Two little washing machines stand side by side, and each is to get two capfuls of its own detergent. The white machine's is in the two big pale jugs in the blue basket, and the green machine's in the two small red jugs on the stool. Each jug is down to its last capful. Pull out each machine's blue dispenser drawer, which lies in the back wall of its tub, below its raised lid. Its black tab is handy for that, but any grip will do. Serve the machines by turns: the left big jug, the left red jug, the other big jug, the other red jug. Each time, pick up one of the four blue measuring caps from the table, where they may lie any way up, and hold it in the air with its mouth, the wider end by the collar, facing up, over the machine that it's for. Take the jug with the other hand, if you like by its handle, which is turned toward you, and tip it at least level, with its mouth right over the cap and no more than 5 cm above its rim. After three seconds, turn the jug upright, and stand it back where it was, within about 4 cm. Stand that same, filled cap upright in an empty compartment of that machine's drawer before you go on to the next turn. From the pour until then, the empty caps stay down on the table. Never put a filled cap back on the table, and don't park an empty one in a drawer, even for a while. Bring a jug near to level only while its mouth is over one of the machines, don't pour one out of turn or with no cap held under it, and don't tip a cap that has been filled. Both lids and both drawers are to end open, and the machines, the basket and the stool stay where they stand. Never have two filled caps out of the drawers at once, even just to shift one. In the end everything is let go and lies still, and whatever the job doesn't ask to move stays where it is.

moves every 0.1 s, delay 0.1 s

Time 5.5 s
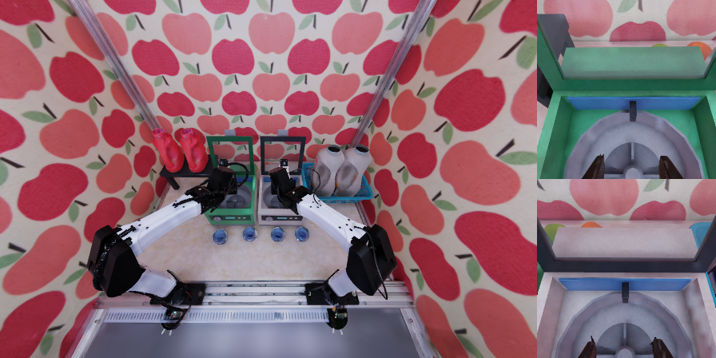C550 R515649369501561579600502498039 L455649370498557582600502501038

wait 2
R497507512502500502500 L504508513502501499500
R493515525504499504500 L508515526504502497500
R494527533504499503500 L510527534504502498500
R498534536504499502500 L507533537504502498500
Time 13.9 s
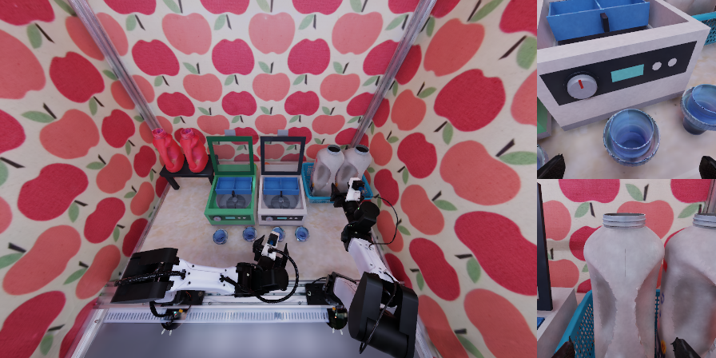C550 R578639358493504600600503506068 L509670307531537588594503466093

hold
R500500509503500499500 L508506507500502498500
R500500517506501498500 L516511515500503496500
R500508526506500498500 L518520521500503497500
R499509529506500498500 L517525526500502498500
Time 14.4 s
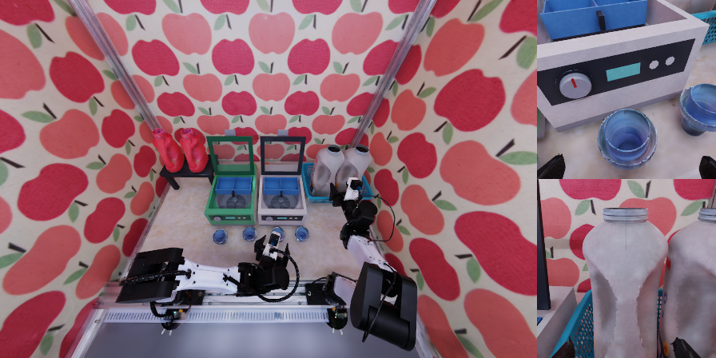C550 R577642361492505600600504508068 L510673309531536588594502466093

R501508529505501499500 L514522523
R501504530505501499500 L512518519499503498500
R502497529506502498500 L512511515499503498500
R502496528504502498500 L511508513499503498500
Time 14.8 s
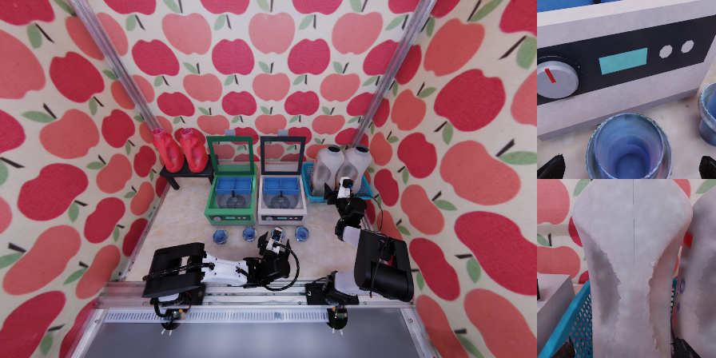C550 R576652370489508599599505510068 L512682316530537588594504467093

R502494525504502499500 L510509512
R502493523503502499500 L509509512499502498500
R503492516503502499500 L509504510
R503492510503503499500 L509499507
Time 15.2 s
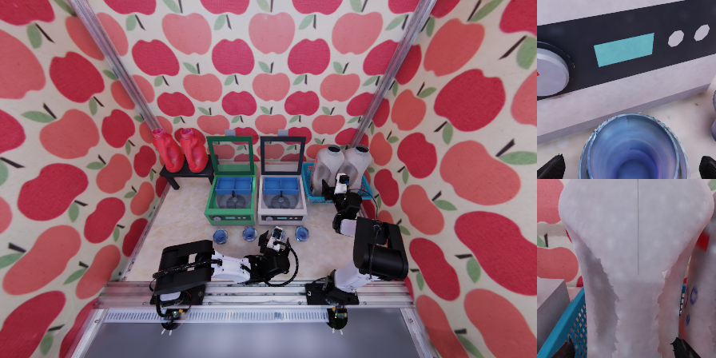C550 R575654377488507599599505511068 L512687319529538588594505467093

R504492506503503499500 L509495504500502497500
R503492505502502499500 L510493504500502497500
R504493505 L509494504500502497500
R503493505 L509494504500502497500
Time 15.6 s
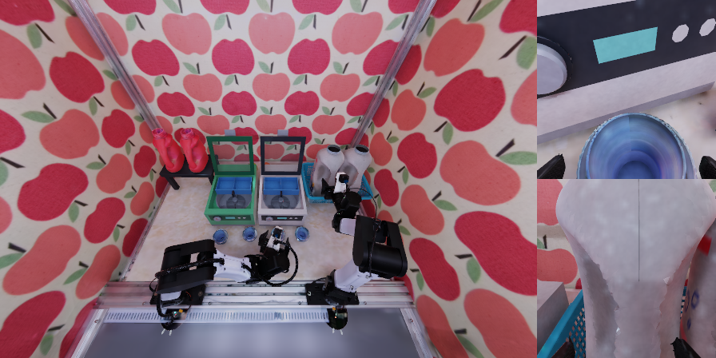C550 R575653378489506599599504511068 L513687320529538588594505467093

R503495504 L507495503
R502499502 L505497502
L503499501
hold
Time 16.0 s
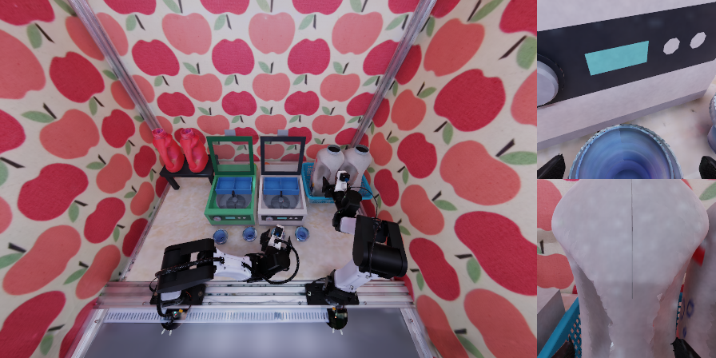C550 R576652379490504599599504509068 L515686320531537587594503465093

hold
hold
hold
hold
hold
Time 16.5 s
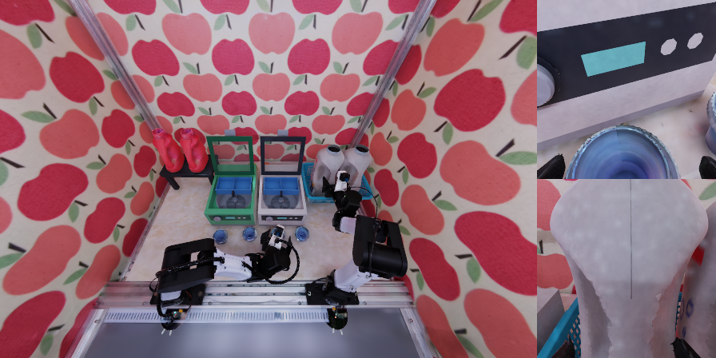C550 R576652379491505599600504509068 L515686320532537587594503465093

hold
hold
hold
hold
R500499500500500500460 L499500500500499500460
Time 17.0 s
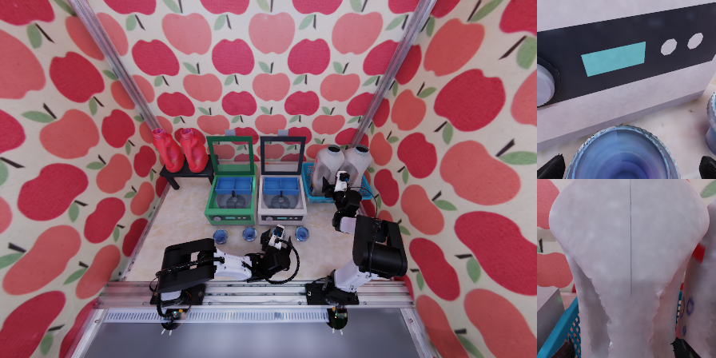C550 R576652379491505599599504509068 L515686320532537587594503465093

R500499500500500500460 L499500500500499500460
R500499500500500500460 L499500500500500500460
R499499500501500500460 L499501500500500501460
R499499500500500500460 L499501500500500501460
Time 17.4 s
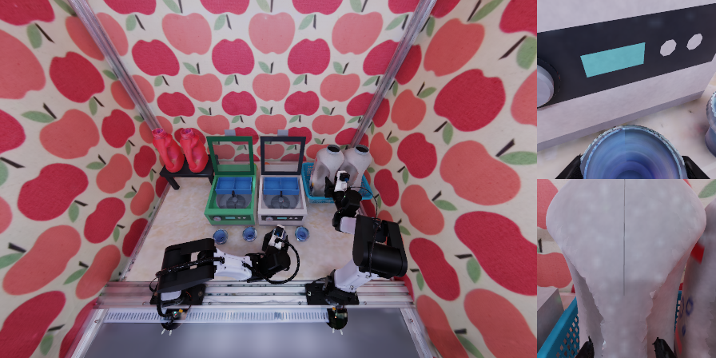C550 R576652379491505599600504509042 L515686320532537587594503465065

R499499500500500500460 L499501500500500500460
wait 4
R499479501505500499490 L499489498499502504490
R498458503509500498490 L500477495498505508490
R497447504508500498490 L511452491498518507490
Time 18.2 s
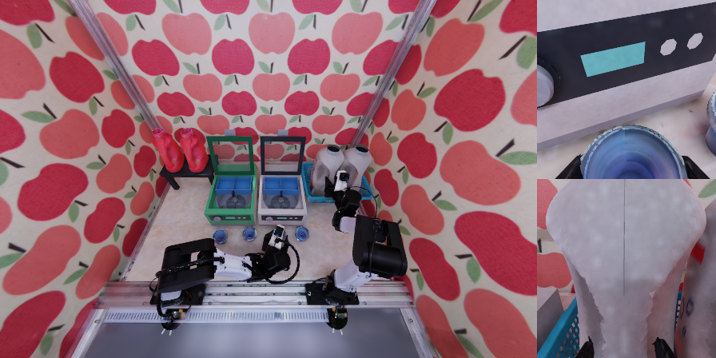C550 R576652379491506599600504508042 L515686320531538587593504465065

R496437503508500498490 L523429488498530504490
R497423501509500498490 L531412488499542498490
R499413499511501498490 L534409486500550497490
R504408498512504496490 L528420494501550496490
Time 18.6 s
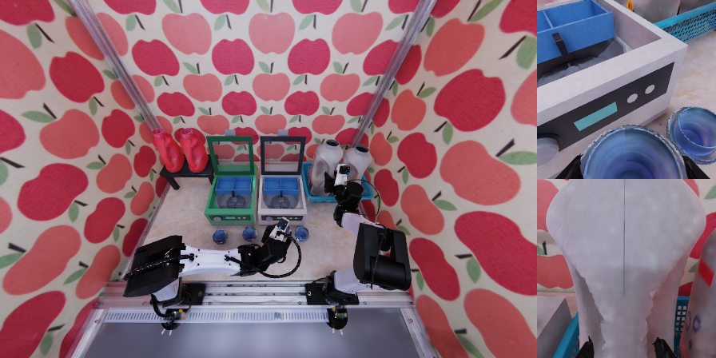C550 R574644381490511599599506510042 L520666319551540576582504443065

R508407497512507495490 L523430500501549496490
R501418484511513487490 L514444513501544497490
R493428471510519480490 L507451522501541496490
R479444452508522472490 L500457534502536496490
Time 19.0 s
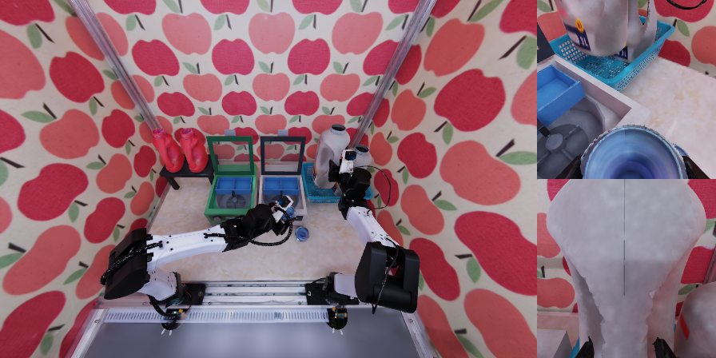C550 R573625380496509599600500504042 L523645328577537553557500418065

R474454441507524467490 L497466542502533496490
R478466432506524464490 L497479543501527497490
R486475430504525462490 L496486539500523498490
R493482433502522462490 L498486529501517498490
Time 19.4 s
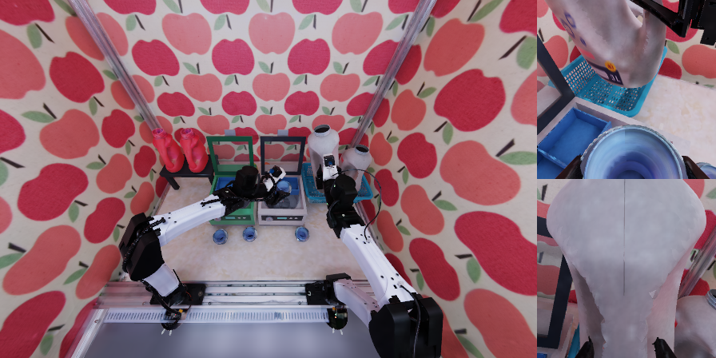C550 R557617363508508599595468495042 L519635350587533537539499408065

R495484436502520462490 L499481525503512497490
R504492451502515464490 L501483509503509497490
R511501464502511465490 L503487498502508497490
R516507479500509469490 L505491491501507498490
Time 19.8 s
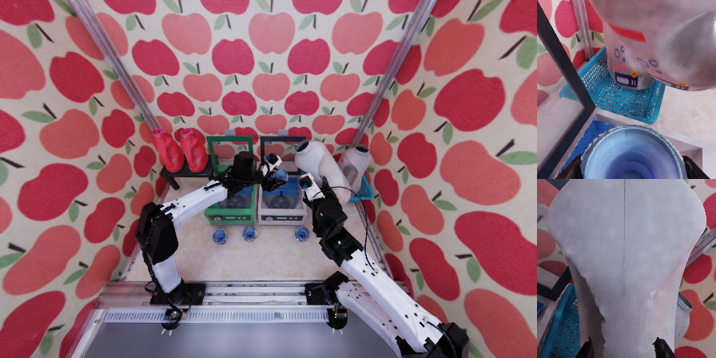C550 R548619345517506598574434491042 L517633361590531531533500406065

R512506486500507473490 L505491491501506498490
R505499491501503481490 L505491493502505498490
R502496493502501487490 L505490493502505498490
R504490494505501494490 L504491494502504498490
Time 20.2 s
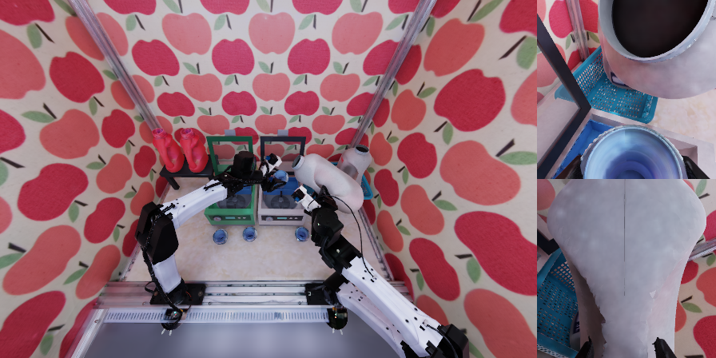C550 R550628342522509597549413497043 L518632359591531528530499405065

R506487495507502498490 L503494495501503499490
R507484496508503501490 L502497497
R507482496508503503490 L501498498
R506481497509503504490
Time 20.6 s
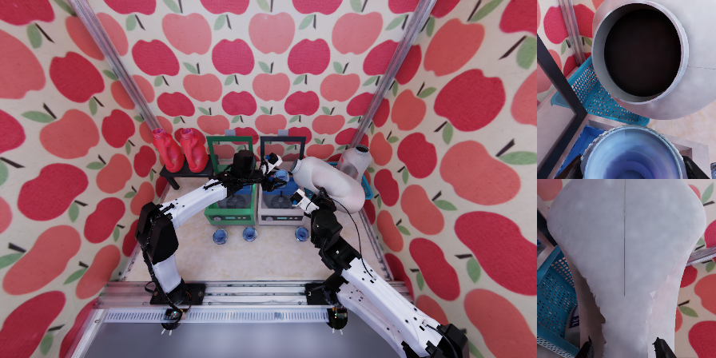C550 R550629341522510597545411499043 L518631358592530526528500404065

R506481497509502504490
R505482497508502504490
R504483498508501504490
R503487499506501504490
